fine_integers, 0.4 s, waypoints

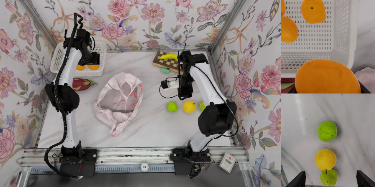R 298 -250 181, -7 3 -100, 100 -1 -7, 73. L 511 255 175, 33 1 -94, 1 -100 -1, 73. Camera -89 -37 931, 46 0 -89, -1 -100 -1
29841,-25012,18062,-21849,-21550,401,7285,51117,25463,17462,-30855,-196,-5319,7273

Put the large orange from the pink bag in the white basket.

29835,-25014,18090,-21862,-21562,379,7354,57171,28238,11816,-30581,-93,-6760,6802
